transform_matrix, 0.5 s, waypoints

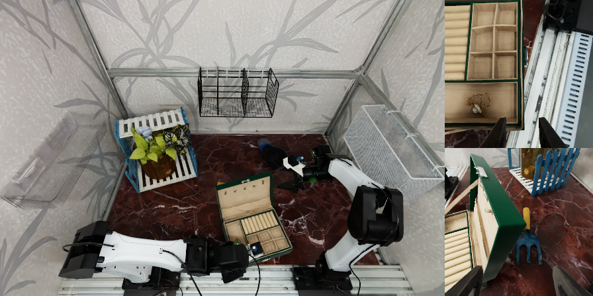R 326 -178 171, 11 89 -45, 99 -13 -1, 75. L 34 -9 110, 16 -54 -83, -96 -28 0, 36. Camera -123 59 883, 65 0 -76, 0 -100 1
right matrix: 0.065 0.991 0.114 0.326 0.442 -0.131 0.887 -0.178 0.894 -0.007 -0.447 0.171; gripper: 0.075
left matrix: 0.232 -0.960 0.159 0.034 -0.795 -0.281 -0.538 -0.009 0.561 -0.001 -0.828 0.110; gripper: 0.036

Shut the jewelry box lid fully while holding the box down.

right matrix: 0.067 0.991 0.113 0.323 0.444 -0.131 0.887 -0.159 0.894 -0.009 -0.449 0.167; gripper: 0.074
left matrix: 0.238 -0.958 0.161 0.036 -0.796 -0.287 -0.533 -0.020 0.557 -0.002 -0.830 0.093
